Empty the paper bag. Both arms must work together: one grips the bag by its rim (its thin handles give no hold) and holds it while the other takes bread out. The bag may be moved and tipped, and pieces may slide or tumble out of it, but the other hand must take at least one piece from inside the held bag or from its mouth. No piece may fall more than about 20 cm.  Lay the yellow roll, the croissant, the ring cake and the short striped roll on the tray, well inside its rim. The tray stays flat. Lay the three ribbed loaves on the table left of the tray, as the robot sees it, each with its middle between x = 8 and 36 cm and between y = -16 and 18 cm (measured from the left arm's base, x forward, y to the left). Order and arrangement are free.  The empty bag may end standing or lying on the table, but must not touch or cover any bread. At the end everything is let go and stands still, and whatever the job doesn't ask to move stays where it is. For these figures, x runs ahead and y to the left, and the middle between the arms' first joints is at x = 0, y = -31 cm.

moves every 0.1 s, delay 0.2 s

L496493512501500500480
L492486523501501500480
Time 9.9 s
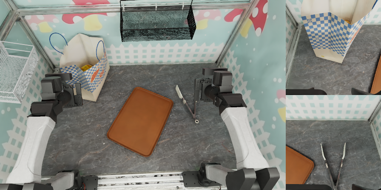C558 R575680363497568573600503501073 L423677357496566575600498506074

L489481534501500500492
L486486537499500500510
L488494532497500500500
L488496531497500500500
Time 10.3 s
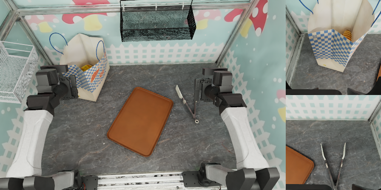C558 R575680363497568573600503501073 L419668367495561579600498508054

L488496530497500500500
L487497530496500499500
L487500531496500500500
L487504532495500500500
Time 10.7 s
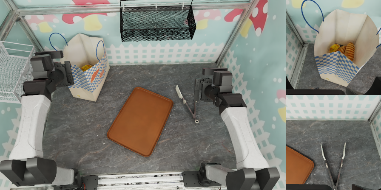C558 R575680363497568573600503501073 L414660379493556583600498510053

L488507533495500500500
L491513521494500500500
L491517521494500500500
L491519522494500500500
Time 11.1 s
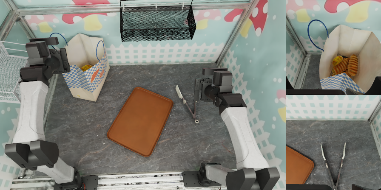C558 R575680363497568573600503501073 L410654391491552585599499511053

L489517528495500500500
L490520525495500500500
L492522517494501500500
L495522513493501500500
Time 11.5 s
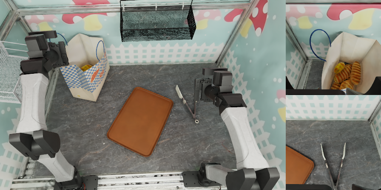C558 R575680363497568573600503501073 L407653400490549586599499512053

L495522512494501500500
L496523510493501499500
L496527508492501499500
L495526509493500499500
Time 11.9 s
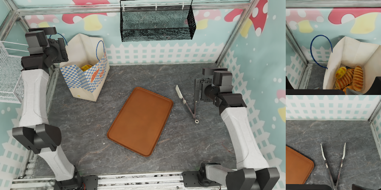C558 R575680363497568573600503501073 L406653404489548587599499512053

L496527508492500499500
L496526508493500499500
L496525507493500499500
L496525503492500499500
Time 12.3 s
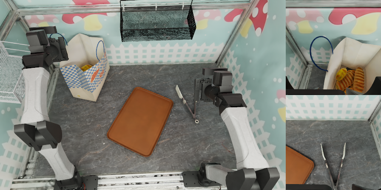C558 R575680363497568573600503501073 L405654407489548587599499512053

L497523502493500499500
L497523500492500499500
L497524499492501499500
L497524499492500499500
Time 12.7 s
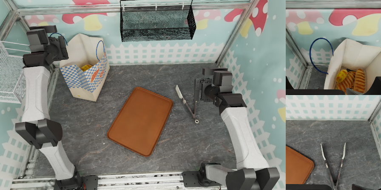C558 R575680363497568573600503501073 L404654408489548587599499513053

L498524499492501499500
L500518499494501500500
L501510498497501500500
L501501499
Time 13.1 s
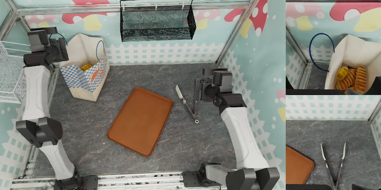C558 R575680363497568573600503501073 L403660408490553584599499513053

L501498499
hold
hold
hold
L501498499
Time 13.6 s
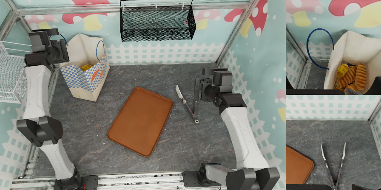C558 R575680363497568573600503501073 L404661408490554583599499512053

L500496500
L500493500
L500490501
L500490501
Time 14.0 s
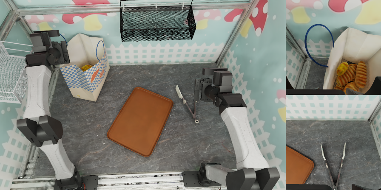C558 R575680363497568573600503501073 L404663407490556582599499512053

L498494515507500501500
L496498528511499501500
L496501528510499501500
L497515523505499501500
L498524519500499500500
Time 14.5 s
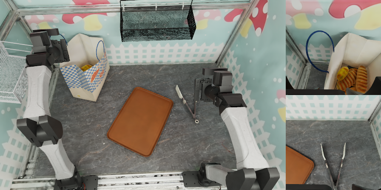C558 R575680363497568573600503501073 L403661412490549586599500512053

L498532516497499499500
L498534517496499499500
L498537518495499499500
L498539517494499499500
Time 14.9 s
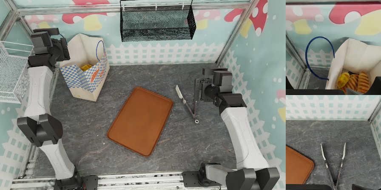C558 R575680363497568573600503501073 L402661414489546588599500512053

L498538515494499499500
L499533512495499499500
L499530512495499499500
L499532511495499499500
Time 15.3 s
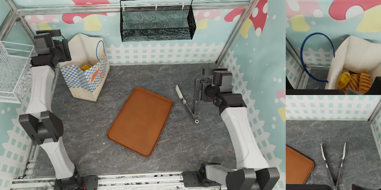C558 R575680363497568573600503501073 L402666417489547587599500512053

L499534511494499499500
L499531510495499499500
L499528509495499499500
L499527508495499499500
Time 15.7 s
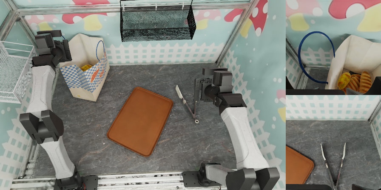C558 R575680363497568573600503501073 L402667418490548587599500512053

L499527508495499499500
L499527508495499499500
L499527508495499499500
L499523506495499499460
L499513503497499500460
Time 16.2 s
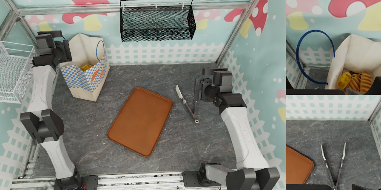C558 R575680363497568573600503501073 L402671419490550586599500512053

L500501500500500500460
L500493499501500500482
L500494499
L500494499
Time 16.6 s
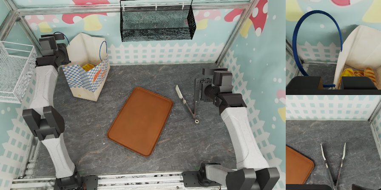C558 R575680363497568573600503501073 L401676420490552585599499513004

L500494499
L500494499
L500494499
L500494499
L499495499
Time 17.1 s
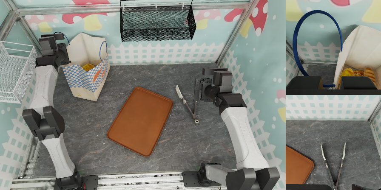C558 R575680363497568573600503501073 L401675420490552585599498512004

L499496499
L499497499
L499497500
L499497500
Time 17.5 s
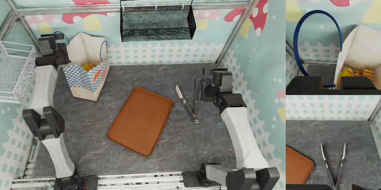C558 R575680363497568573600503501073 L401675420490552585599499512004

L499497500
L499497500
L499497500
L499497500
L499497500
L500497500
L500497500
L500498500
L499498500
L500498500
L500498500
L501496485497500501497
L503493470493500501497
L504492461490500502497
L503480463494502505497
L504471471499504507497
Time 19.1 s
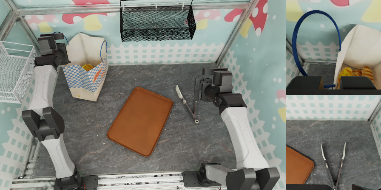C558 R575680363497568573600503501073 L401673415489555583599501513003

L504464479504506509497
L505469486505506507497
L507464488508507509497
L509461489510507510497
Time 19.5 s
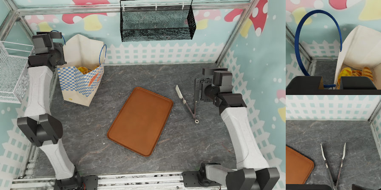C558 R575680363497568573600503501073 L400663408486554583599511510003

L510461490510508511497
L513458489513509514497
L514456489515510517497
L516462486516511519497
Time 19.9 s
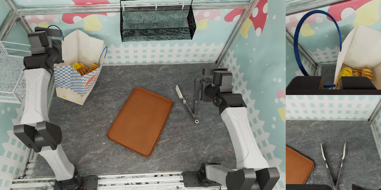C558 R575680363497568573600503501073 L402652403486547587598521505003

L517464486516512520497
R489500501503497501500 L517472485516512520497
R478501502507493502500 L517478486516512519497
R466506499509489503500 L515484488515511518497
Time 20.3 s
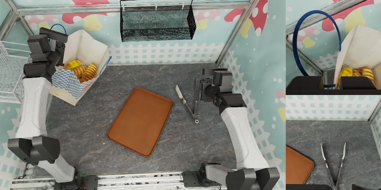C558 R575680363497568574600503502073 L408645395488538592592539496003

R458514494508487504500 L514485491516510518497
R461517494506488504500 L511484495516509516497
R460518493505488504500 L511484496516509515497
R460518493505488505500 L511484495517509515497
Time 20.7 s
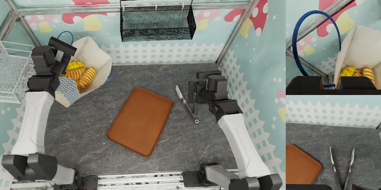C558 R564681362486560579599504515073 L412646389492531595583554489003

R458519491505487505500 L512484494517509516497
R457520490505487505500 L514487492517510516497
R456519489505487505500 L514487493518510516497
R456519489505487505500 L514488492518510516497
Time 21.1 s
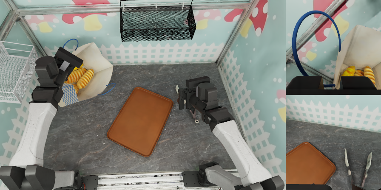C558 R551685359473555579596506529073 L415647384496524597574566487003

R457518489506487505500 L515489492519511516497
R458517489506487505500 L517490492519512516497
R458517489506487505500 L518490491519513516497
R457517489506487505500 L519491491519513516497
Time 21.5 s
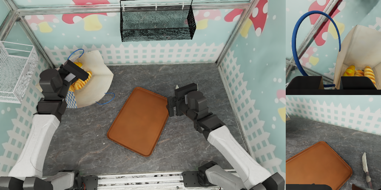C558 R537690354458549577589507544073 L417651380499517599563577488003

R457517488506487505500 L520491490519514516497
R457519488505486504500 L521491489520514516497
R471517493503491503500 L518486494517512512497
R471520493502491502500 L519487493518512513497
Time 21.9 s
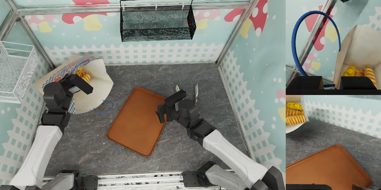C558 R523692350444540572581508558073 L419656375505510599550586489003

R468523490502489502500 L519488491518513514497
R460527485503486501500 L521494486519514516497
R471526487501490500500 L518491490516512513497
R472525488502490500500 L519490490517512513497
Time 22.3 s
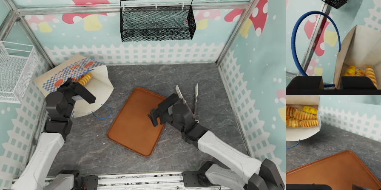C558 R512695347435535567574508567073 L422659372511505599540591491003

R469523488503489501500 L520489488519513514497
R462527485504486500500 L521493483520514516497
R473526486502488499500 L519490487518512513497
R474525486503488499500 L519487486519512514497
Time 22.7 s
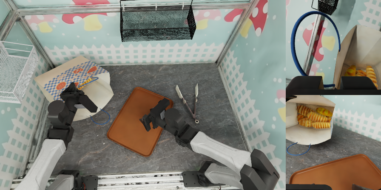C558 R502699344427531561566508575073 L425664369518502598530595493003

R471524485504488500500 L519485484522512516497
R468527484504487499500 L519486482523513517497
R469536480501486497500 L517492481521511517497
R473539481500487496500 L514496481520510517497
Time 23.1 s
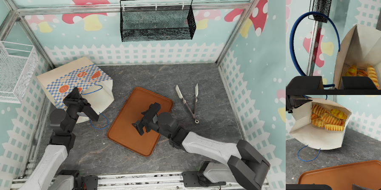C558 R492703340420527553556506583073 L428668365526498597519598497004

R480535484500490495500 L511494482518508515497
R485533485499492494500 L510494482517506514497
R489530487498494494500 L510494482517505514497
R493523491498495496500 L514490480519505513497
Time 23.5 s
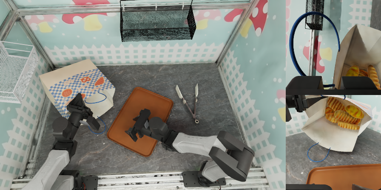C558 R484711335416530544548504588073 L429674362531497595508600501004

R497518494499497496500 L517487479519506513497
R498511496500498498500 L520485481518507511497
R499509497 L519484483516507508497
R499510496500498498500 L516485485514506506497
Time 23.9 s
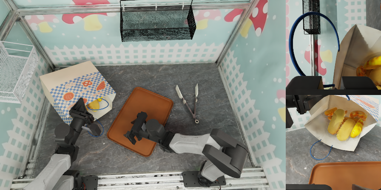C558 R483715334415532542546505589073 L432678358534495594498600506004

R500512496499498497500 L513487486512505505497
R501512496499498497500 L509488488511504504497
R501509497499499497500 L507490489510503504497
R501506497 L507493490509503503497
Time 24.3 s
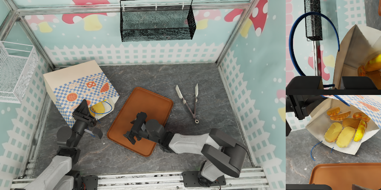C558 R483716333415533541545504589073 L436678357538493592495599509004

R501504498 L509495489508504503497
R502504499 L509497490507504503497
R503504500 L507497491506503502497
R503504500 L506497492506503502497
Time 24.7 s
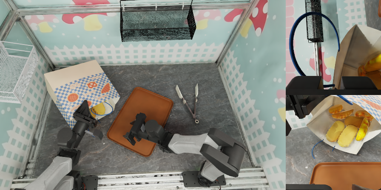C558 R482716333415533540544504590073 L437678356539492592494599511004

R502504500 L504497492506502502497
R502504500 L504497492506502502497
R502503500 L504497493505502502497
R502503500 L504497493505502502497
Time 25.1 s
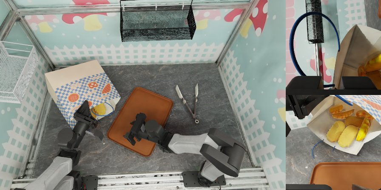C558 R482716333415533540544504590073 L437678356540492591494599511004

R502502500 L503497494505502502497
R502502500 L503497495504502501497
R502502499 L503497497503502501497
R502502499 L503497499
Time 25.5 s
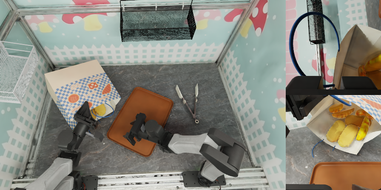C558 R482716333415533540544504590073 L438678354540490591493599515004

R501501499 L502497500
L502497500
L502497500
L501497500
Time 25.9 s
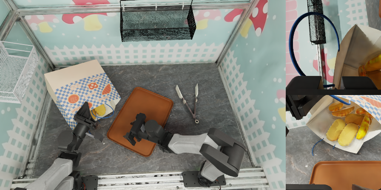C558 R483717333415534540544504590073 L438678354541489591492598515004

L500498500
hold
hold
hold
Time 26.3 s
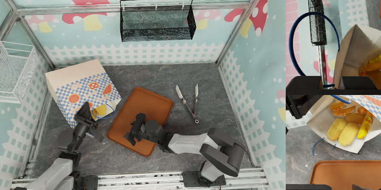C558 R483717333415535540544504590073 L439677354542488590492598516004

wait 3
R498496510500508504500 L498498501499501495497
R496493520499515507500 L497496501499502490497
R492494528499522510500 L494495501499503486497
R487493533499525512500 L492494502499503484497
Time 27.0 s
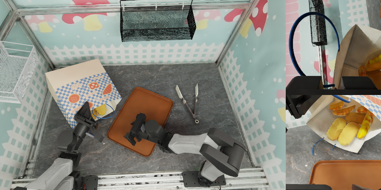C558 R483717334417535543547504588073 L439677354542488590494598516004

R479494535499526513500 L489496502498503483497
R472489538500527514500 L487497503498502483497
R469488538501527514500 L486499503497502484497
R470491537500528514500 L485500504497501484497
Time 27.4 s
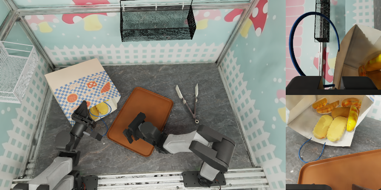C558 R481723340427536559565509575073 L435676355541483590507599516004

R473493533501528513500 L484503505496500486497
R476494531501529512500 L483507506496499487497
R475492523501528511500 L484509506495498490497
R474490518501526511500 L485509505495497493497
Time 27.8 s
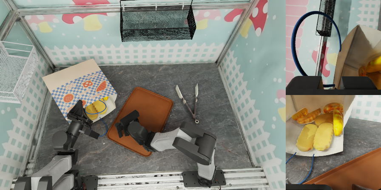C558 R472725348441532574580514558073 L429678357537481591519597513004

R474489509501520509500 L491504502497499495497
R477491503501514507500 L495502501498500496497
R481494500501510505500 L498502501499500496497
R483495500501508505500 L500502501499501497497
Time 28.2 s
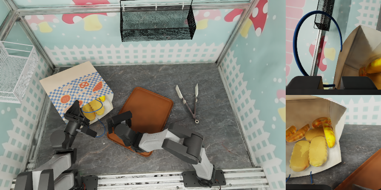C558 R462721350453526584588520543073 L426680357533483593522597510004

R488497502501506504500 L499501501499500497497
R489497502501504503500 L499501501498500497497
R489496501501503503500 L499501501499500497497
R486495500501502504500
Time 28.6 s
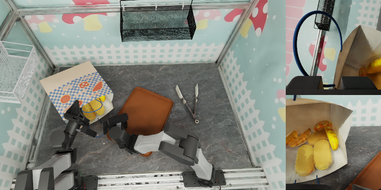C558 R459720349456524586589522540073 L426680358534482592523597510004

R484495498501501504500
R484495498500500504500
R485495499500500504500
R486495500500501504500
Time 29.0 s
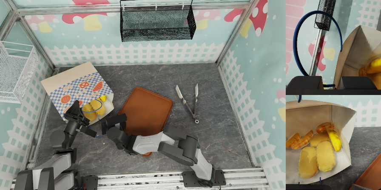C558 R457719348455523586589523540073 L426680358534482592525596509004

R488497500500501503500
R490499500
R492500501
R493500502
